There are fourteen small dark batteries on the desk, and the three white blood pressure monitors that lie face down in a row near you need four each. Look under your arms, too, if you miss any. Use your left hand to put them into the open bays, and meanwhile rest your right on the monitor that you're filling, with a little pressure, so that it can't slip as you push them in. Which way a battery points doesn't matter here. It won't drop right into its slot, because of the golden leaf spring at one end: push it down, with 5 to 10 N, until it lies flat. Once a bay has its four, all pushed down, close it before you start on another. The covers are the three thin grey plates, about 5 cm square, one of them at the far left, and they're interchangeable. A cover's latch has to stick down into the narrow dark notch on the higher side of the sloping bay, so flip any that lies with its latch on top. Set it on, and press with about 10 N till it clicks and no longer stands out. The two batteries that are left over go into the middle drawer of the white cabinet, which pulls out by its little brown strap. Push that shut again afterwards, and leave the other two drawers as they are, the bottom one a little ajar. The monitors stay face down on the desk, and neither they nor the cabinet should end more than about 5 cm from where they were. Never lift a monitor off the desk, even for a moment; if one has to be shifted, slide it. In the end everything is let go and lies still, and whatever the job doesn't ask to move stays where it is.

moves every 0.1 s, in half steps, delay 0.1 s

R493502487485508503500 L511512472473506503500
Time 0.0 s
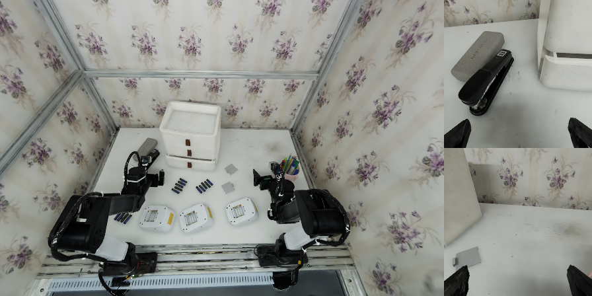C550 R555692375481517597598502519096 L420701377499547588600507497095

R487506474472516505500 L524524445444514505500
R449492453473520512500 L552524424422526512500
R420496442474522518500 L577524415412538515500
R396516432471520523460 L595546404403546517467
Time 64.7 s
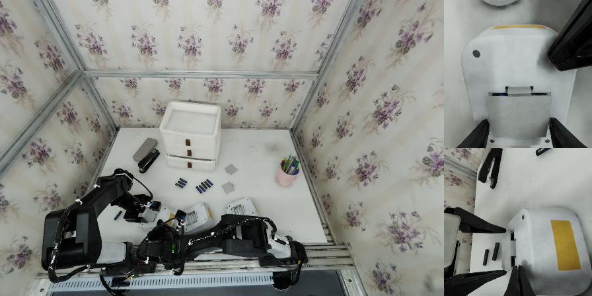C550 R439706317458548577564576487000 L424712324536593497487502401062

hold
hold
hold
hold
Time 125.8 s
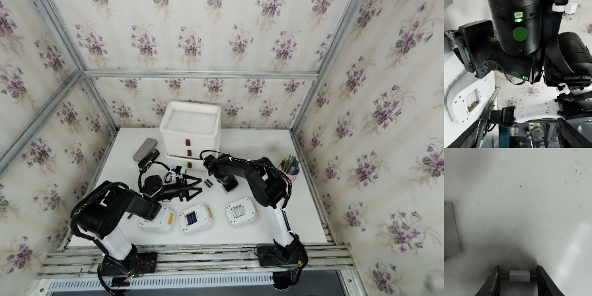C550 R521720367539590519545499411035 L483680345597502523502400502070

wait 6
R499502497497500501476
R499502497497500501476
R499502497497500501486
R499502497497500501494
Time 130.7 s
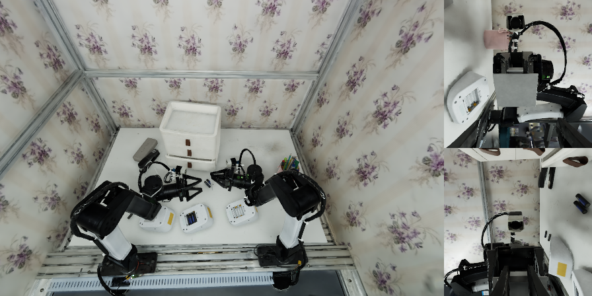C550 R491682358402503521502600496018 L483680345597502523502400502070

hold
hold
hold
hold
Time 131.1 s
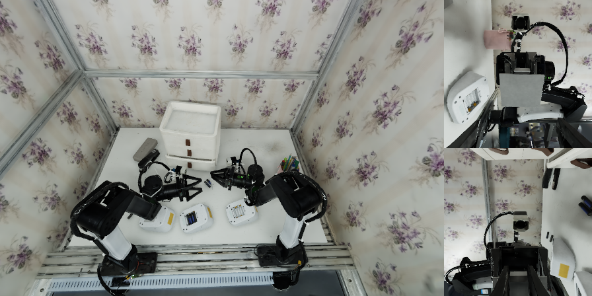C550 R491680358402502521501600498018 L483680345597502523502400502070

hold
hold
hold
hold
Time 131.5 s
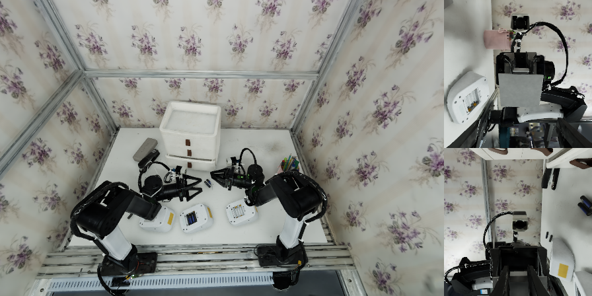C550 R491681358402502521502600498018 L483680345597502523502400502070

hold
hold
hold
hold
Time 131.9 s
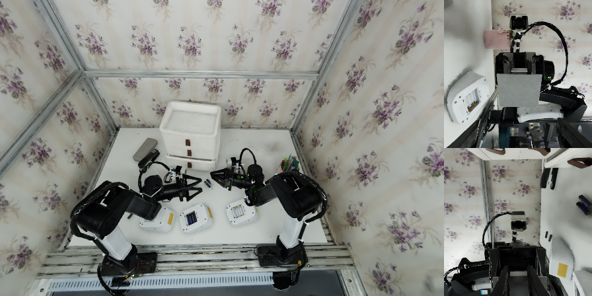C550 R491681358402503521502600498018 L483680345597502523502400502070

L515500506
L530500512502498501500
L540500515503500499500
L540508515
L531518515
L524516514498496503500
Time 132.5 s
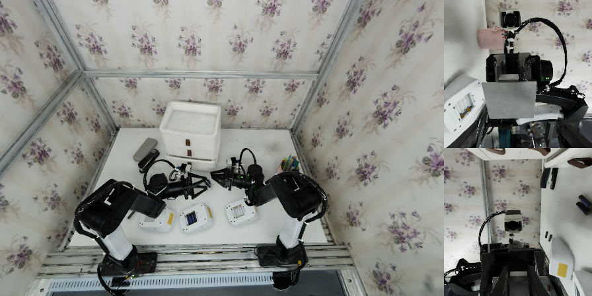C550 R491681358402503521502600498018 L488678346598500521501400499070

L523514513
L521516512498498503500
L516520509495498504500
L509522509495498504500
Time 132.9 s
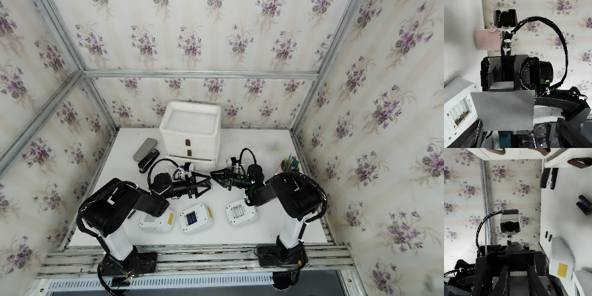C550 R491681358402503521502600498018 L492677346598500521500400497070

L505522507495498504500
L505522507495498504500
L505522507494498503500
L505522507494498503500
R499496497 L504518505495498504500
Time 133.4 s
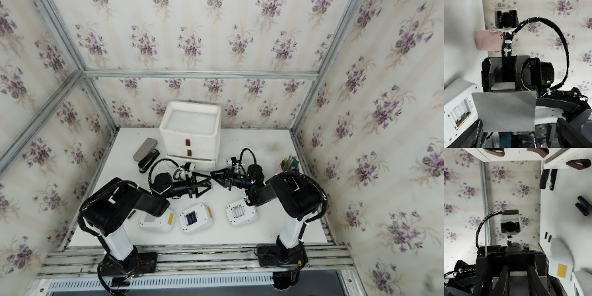C550 R491681358403503522503600497018 L493678347598500521501400498070

R497496496 L503510502
R500496500
hold
hold
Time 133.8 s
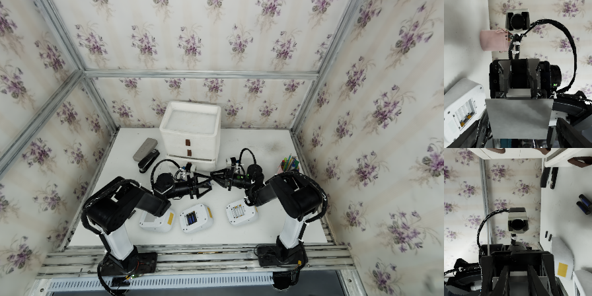C550 R491681358402503521502600498018 L494680347598502522503400500070

hold
hold
hold
L499496497
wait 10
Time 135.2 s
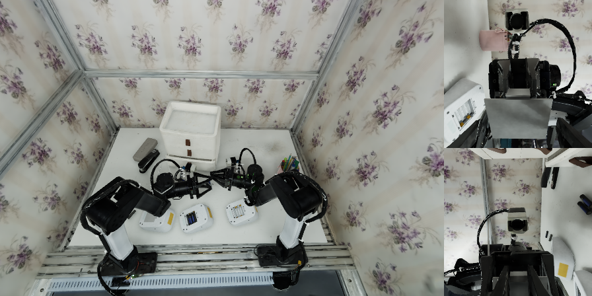C550 R491681358402503521502600498018 L494680347598502522502400499071

hold
hold
L500502500498500499479
L500502500498500499479
L500502500500500500488
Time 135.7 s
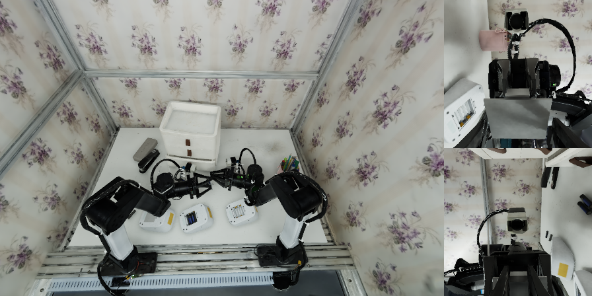C550 R491681358402502521502600498018 L494680347598502522503400499058

L500500500500502500495
L500500500500502500495
L501500498500502500495
L501500498500502500505
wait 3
R500502500500500500515
R500502500500500500515
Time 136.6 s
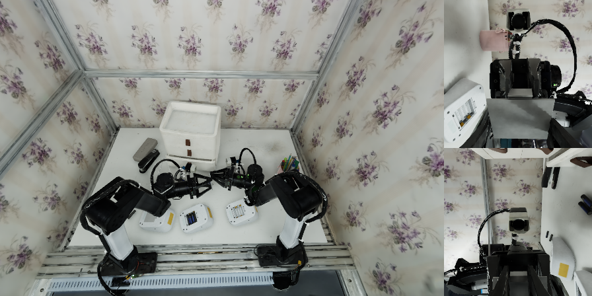C550 R491680358402502521502600498019 L494680347598502522503400500054

R500502500500500500511
hold
L500500504
L500500504
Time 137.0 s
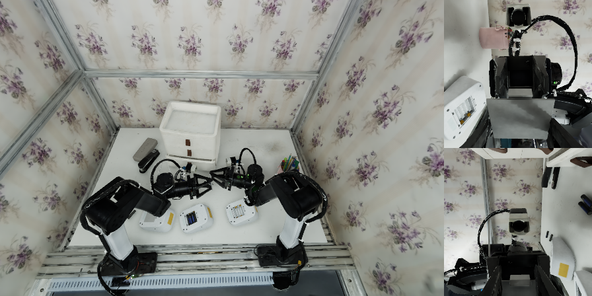C550 R491680358402502521502600498032 L494680347598502520503400499054

L500500504
L500500504
L500500504
L500500504
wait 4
R500504500
R501504498
hold
R501504498
R500504500
R500504500
hold
hold
hold
